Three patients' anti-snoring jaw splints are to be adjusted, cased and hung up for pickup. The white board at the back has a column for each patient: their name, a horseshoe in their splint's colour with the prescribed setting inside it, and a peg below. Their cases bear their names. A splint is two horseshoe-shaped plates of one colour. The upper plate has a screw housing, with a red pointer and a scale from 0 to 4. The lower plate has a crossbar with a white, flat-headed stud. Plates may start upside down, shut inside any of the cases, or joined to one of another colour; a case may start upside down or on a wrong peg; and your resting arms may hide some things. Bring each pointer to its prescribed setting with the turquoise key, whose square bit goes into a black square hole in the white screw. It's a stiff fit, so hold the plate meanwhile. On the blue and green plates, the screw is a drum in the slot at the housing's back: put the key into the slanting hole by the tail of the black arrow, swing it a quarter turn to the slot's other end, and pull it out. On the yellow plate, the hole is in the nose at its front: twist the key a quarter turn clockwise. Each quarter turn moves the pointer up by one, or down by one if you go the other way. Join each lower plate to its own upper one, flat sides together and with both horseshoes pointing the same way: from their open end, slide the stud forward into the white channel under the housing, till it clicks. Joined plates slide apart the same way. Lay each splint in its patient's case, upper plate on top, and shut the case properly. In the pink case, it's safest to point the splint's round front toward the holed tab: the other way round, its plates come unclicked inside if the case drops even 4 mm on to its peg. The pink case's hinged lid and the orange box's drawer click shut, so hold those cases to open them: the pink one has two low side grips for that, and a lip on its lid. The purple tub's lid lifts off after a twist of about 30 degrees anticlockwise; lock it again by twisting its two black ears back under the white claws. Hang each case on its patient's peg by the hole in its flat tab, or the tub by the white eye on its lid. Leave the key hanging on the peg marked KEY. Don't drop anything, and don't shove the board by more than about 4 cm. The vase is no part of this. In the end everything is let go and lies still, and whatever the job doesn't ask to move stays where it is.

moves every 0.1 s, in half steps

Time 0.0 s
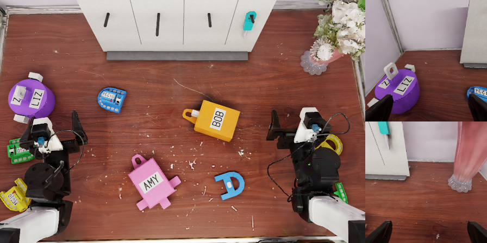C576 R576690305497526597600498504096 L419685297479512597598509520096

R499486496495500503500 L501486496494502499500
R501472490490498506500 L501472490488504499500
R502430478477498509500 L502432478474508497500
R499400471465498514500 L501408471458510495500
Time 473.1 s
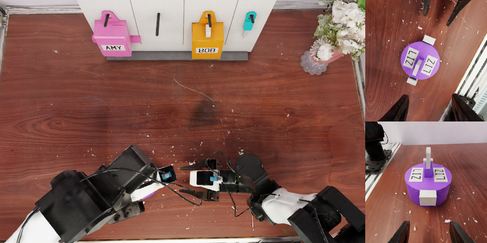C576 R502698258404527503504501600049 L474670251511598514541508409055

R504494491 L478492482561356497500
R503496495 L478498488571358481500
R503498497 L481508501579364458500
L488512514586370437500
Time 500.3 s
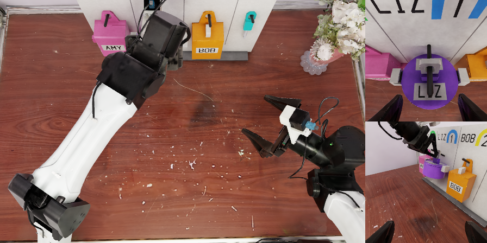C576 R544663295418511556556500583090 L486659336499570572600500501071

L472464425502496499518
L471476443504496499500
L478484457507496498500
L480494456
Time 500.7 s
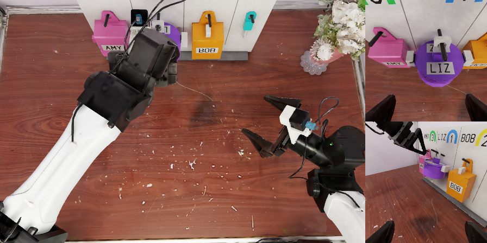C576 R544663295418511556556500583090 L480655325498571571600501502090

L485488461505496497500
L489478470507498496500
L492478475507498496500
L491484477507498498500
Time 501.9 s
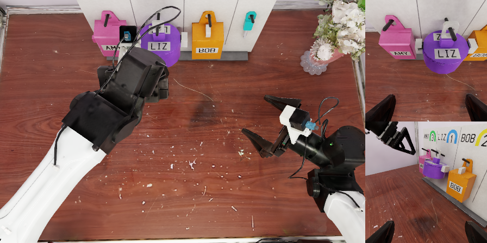C576 R544663295418511556556500583090 L476655317498570571600500502090

L500488494
L500490494
L499492496
L499496498
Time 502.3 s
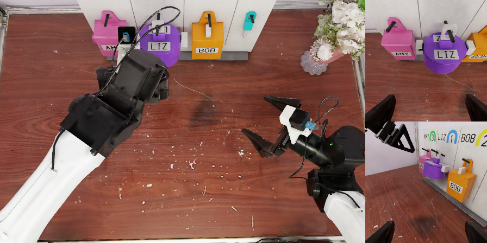C576 R544663295418511556556500583090 L476653316498569572600499503090

hold
L500506500
L500506500
hold
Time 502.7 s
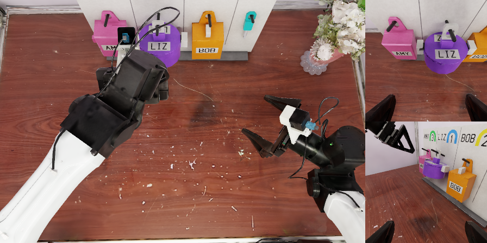C576 R544663295418511556556500583090 L476654316498569572600499504090

hold
hold
hold
hold
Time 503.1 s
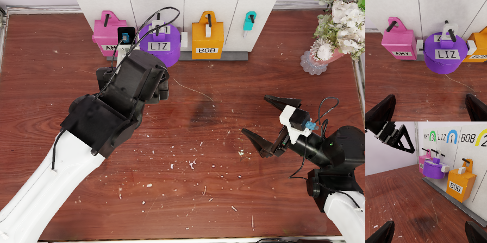C576 R544663295418511556556500583090 L476654316498569572600499504090

hold
hold
hold
hold
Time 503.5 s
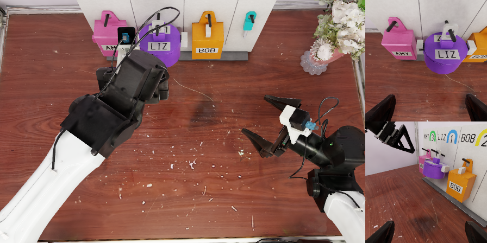C576 R544663295418511556556500583090 L476654316498569572600499504090

hold
hold
hold
hold
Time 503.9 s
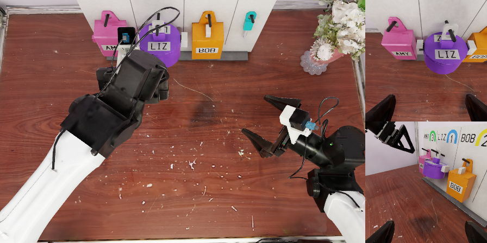C576 R544663295418511556556500583090 L476654316498569572600499504090

done
